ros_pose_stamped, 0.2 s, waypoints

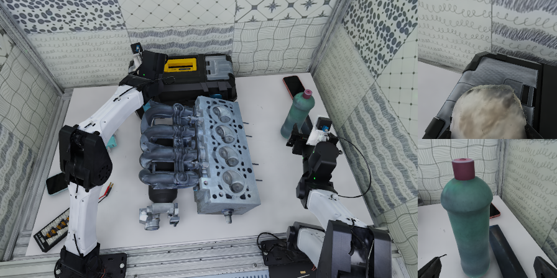R 331 -400 163, 95 -28 -17, -28 -96 0, 87. L 598 143 195, 81 33 -49, 36 -93 -2, 55. Camera -90 -45 826, 53 -3 -85, -8 -100 -1
right_pose: {position: {x: 0.3307, y: -0.3995, z: 0.1629}, orientation: {x: 0.757, y: -0.110, z: 0.638, w: 0.090}}
right_gripper: {position: 0.0874}
left_pose: {position: {x: 0.5980, y: 0.1431, z: 0.1948}, orientation: {x: -0.848, y: -0.153, z: -0.497, w: 0.104}}
left_gripper: {position: 0.0553}

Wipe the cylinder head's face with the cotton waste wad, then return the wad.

right_pose: {position: {x: 0.3307, y: -0.3995, z: 0.1630}, orientation: {x: 0.757, y: -0.110, z: 0.638, w: 0.090}}
right_gripper: {position: 0.0878}
left_pose: {position: {x: 0.5925, y: 0.1380, z: 0.2456}, orientation: {x: -0.856, y: -0.115, z: -0.496, w: 0.095}}
left_gripper: {position: 0.0493}
